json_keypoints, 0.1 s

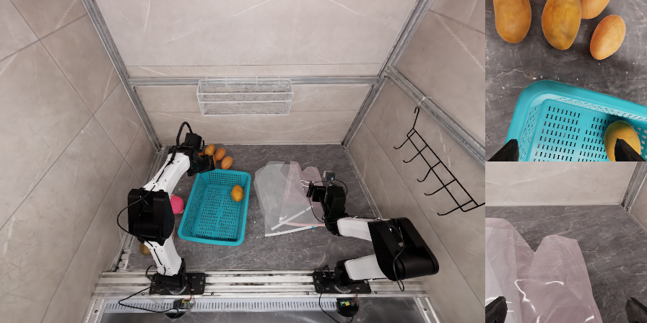R 374 -300 122, 94 -13 -32, -13 -99 5, 92. L 436 236 164, 43 -13 -89, 15 -97 21, 75. Camera -128 60 879, 65 0 -76, -1 -100 -1
{"right": {"points": [261.1, -284.3, 160.5, 380.7, -244.6, 119.6, 366.6, -356.0, 124.7]}, "left": {"points": [384.2, 251.5, 271.8, 442.8, 190.6, 174.3, 428.6, 282.0, 154.6]}}

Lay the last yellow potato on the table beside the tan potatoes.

{"right": {"points": [261.1, -284.2, 160.6, 380.8, -244.4, 119.8, 366.7, -355.8, 124.9]}, "left": {"points": [359.2, 226.5, 282.8, 419.2, 159.9, 189.9, 404.9, 250.7, 164.6]}}
